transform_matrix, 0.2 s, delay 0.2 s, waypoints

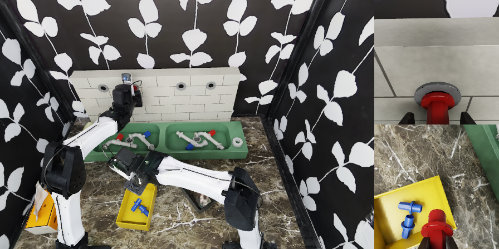R 213 108 188, 33 35 -88, 89 -43 16, 18. L 599 164 288, 97 3 -25, 3 -100 -1, 44. Camera -143 -71 889, 67 -1 -74, -1 -100 0
right matrix: 0.326 0.887 0.327 0.213 0.831 -0.434 0.349 0.108 0.451 0.158 -0.878 0.188; gripper: 0.018
left matrix: 0.248 0.032 0.968 0.599 0.000 -0.999 0.033 0.164 0.969 -0.009 -0.248 0.288; gripper: 0.044

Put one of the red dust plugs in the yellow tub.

right matrix: 0.236 0.958 0.162 0.169 0.930 -0.271 0.247 0.127 0.281 0.092 -0.955 0.157; gripper: 0.000
left matrix: 0.228 0.021 0.973 0.599 -0.003 -1.000 0.022 0.163 0.974 -0.008 -0.228 0.292
